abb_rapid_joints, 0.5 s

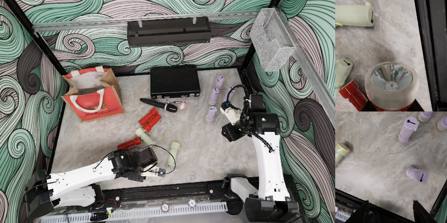R joints -7 63 73 -81 -11 -30, 210 -297 229, 33 15 -93, 42 -91 0, 60. L joints -68 74 51 -56 -5 38, 106 85 101, 17 -16 -97, -94 25 -21, 35. Camera -111 -27 979, 50 -2 -87, -7 -100 -2
T_ROB_R: MoveAbsJ [-7.3,63.4,72.5,-81.1,-11.2,-29.7], vmax, fine, tool0;
T_ROB_R: g_MoveTo 60.3;
T_ROB_L: MoveAbsJ [-67.9,73.8,51.2,-55.8,-5.4,38.1], vmax, fine, tool0;
T_ROB_L: g_MoveTo 35.0;

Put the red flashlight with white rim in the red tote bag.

T_ROB_R: g_MoveTo 60.4;
T_ROB_L: MoveAbsJ [-55.5,69.7,61.9,-67.0,-8.5,37.9], vmax, fine, tool0;
T_ROB_L: g_MoveTo 23.7;
